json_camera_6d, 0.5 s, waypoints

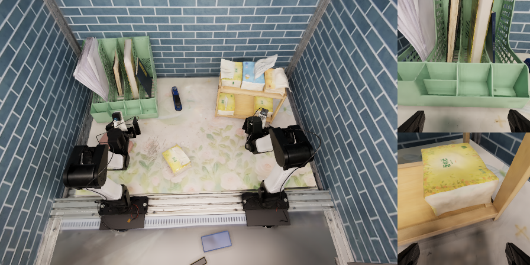R 311 -46 1093, 38 -44 82, 90 36 -22, 92. L -350 -55 1006, -14 -73 66, 99 -12 7, 93. Camera 966, 2 -50 -86
{"right": {"position": [0.311, -0.046, 1.093], "rotation": [0.199, -0.823, -0.532, 0.905, 0.363, -0.224], "gripper": 0.092}, "left": {"position": [-0.350, -0.055, 1.006], "rotation": [-0.029, -0.668, -0.744, 0.989, -0.125, 0.073], "gripper": 0.093}}

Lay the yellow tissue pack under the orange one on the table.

{"right": {"position": [0.331, -0.090, 1.121], "rotation": [0.193, -0.822, -0.536, 0.919, 0.342, -0.194], "gripper": 0.093}, "left": {"position": [-0.350, -0.055, 1.006], "rotation": [-0.029, -0.668, -0.744, 0.989, -0.125, 0.073], "gripper": 0.093}}
